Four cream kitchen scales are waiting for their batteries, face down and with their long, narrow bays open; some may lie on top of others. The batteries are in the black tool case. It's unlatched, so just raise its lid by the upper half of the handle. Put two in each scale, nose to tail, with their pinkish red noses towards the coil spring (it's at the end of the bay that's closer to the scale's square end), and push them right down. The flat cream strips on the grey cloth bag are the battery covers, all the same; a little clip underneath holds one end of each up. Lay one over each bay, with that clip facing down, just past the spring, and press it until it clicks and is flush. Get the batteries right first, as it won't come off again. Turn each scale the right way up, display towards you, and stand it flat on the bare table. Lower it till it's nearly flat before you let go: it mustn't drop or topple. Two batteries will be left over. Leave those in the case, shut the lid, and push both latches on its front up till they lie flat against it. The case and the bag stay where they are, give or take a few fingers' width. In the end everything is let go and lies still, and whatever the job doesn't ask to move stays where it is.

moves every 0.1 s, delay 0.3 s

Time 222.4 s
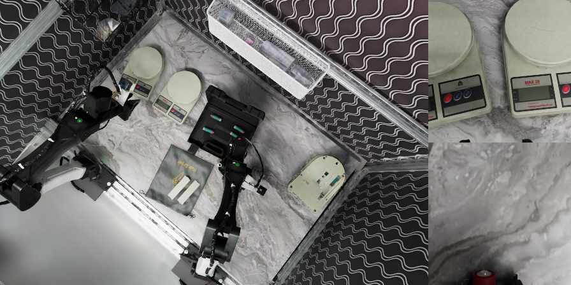C584 R533773238540589479449503414026 L424741322540572556579504438035

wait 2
R501494508502494501500
R503487515503489502500
R500480519504472504500
R498473524506457507500
R494467521507441510500
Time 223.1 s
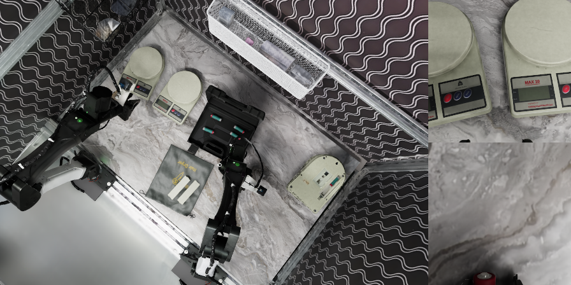C584 R533773237540589478449502414026 L424741322540572556579504438035

R491462518507430511500
R492465516506423510500
R492469517505419509500
R492475518505417506500
R492478519507415505500
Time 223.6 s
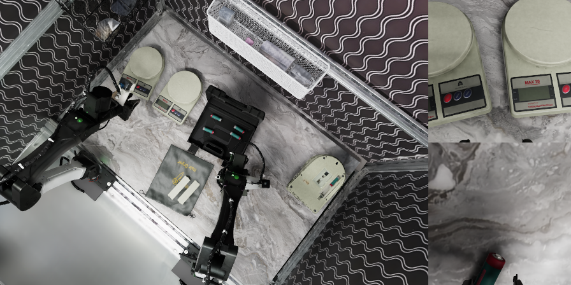C584 R532767236536593497502496400026 L424741322540572556579504438035

R491481518510415503500
R490481518512414502500
R490482515517416502500
R490482513520418503500
R490483506524422506500
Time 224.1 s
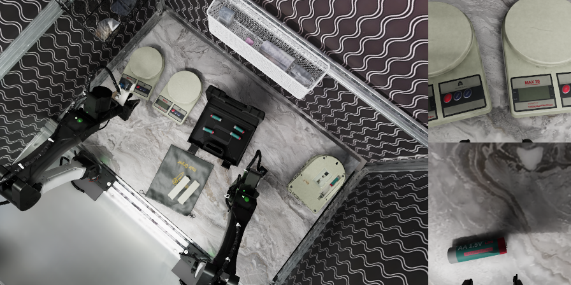C584 R534763233513598516580499440026 L424741322540572556579504438035

R489485502526424509500
R492486500529428512500
R494485499531432515500
R504485506533440513500
R512486511534446510500
